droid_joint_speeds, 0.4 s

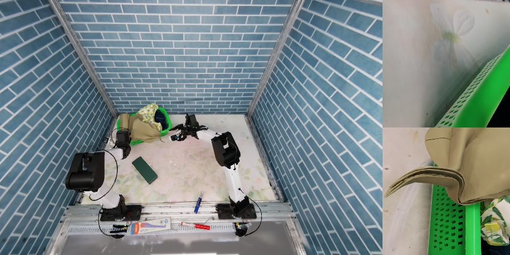R joints 28 128 93 -4 -44 -89, 448 63 115, 17 87 -46, 58 29 76, 55. L joints 2 95 43 14 -27 -67, 412 393 88, 68 48 -55, 72 -32 61, 19. Camera -142 -50 879, 65 -2 -76, -2 -100 1

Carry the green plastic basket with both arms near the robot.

[0.00, 0.00, 0.00, 0.00, 0.00, 0.00, 0.41, 0.37, 0.15, 0.12, 0.19, 0.68, 0.48, 1.00]
